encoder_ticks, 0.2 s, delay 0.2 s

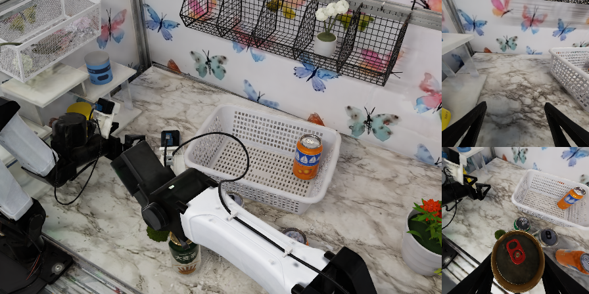R joints 76 77 68 -44 34 32, 172 0 221, 65 35 -67, 52 -85 6, 66. L joints 3 83 11 57 7 0, 352 303 100, 96 -7 -26, -7 -100 4, 93. Camera -229 -328 823, 62 37 -69, 51 -86 0
2912,2925,2817,1546,2431,2414,66,2086,2996,2170,2699,2131,2045,93

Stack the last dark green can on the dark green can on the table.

2949,2859,2724,1635,2478,2429,51,2086,2996,2170,2699,2131,2045,93
